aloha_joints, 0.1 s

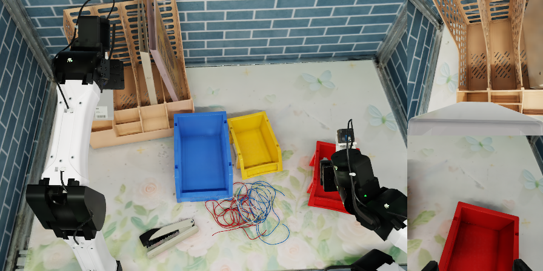R joints 28 47 36 -32 31 12, 263 -263 177, 79 -16 -59, -6 -98 18, 57. L joints -4 105 119 -67 -16 -3, 454 314 303, 59 23 -77, 12 -97 -20, 69. Camera -138 77 979, 52 -1 -85, -4 -100 -1
[-0.077, 1.835, 2.084, -1.175, -0.284, -0.047, 0.78, 0.489, 0.817, 0.636, -0.562, 0.549, 0.213, 0.64]

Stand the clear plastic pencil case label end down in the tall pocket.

[-0.068, 1.859, 2.098, -1.150, -0.329, 0.015, 0.31, 0.088, 0.924, 0.757, -0.812, 0.184, 0.189, 0.57]
